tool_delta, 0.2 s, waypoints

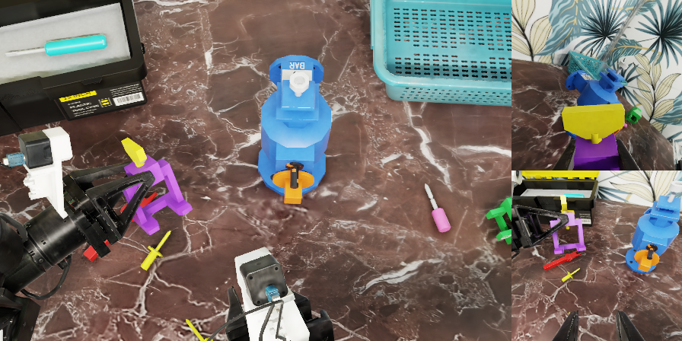R -13 630 143, -34 48 81, 93 5 36, 35. L -149 667 291, 77 2 64, 54 -54 -64, 32. Camera 857, -1 91 41, 100 1 0

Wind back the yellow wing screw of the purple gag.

R525509493497511515499 L481566508464496533468
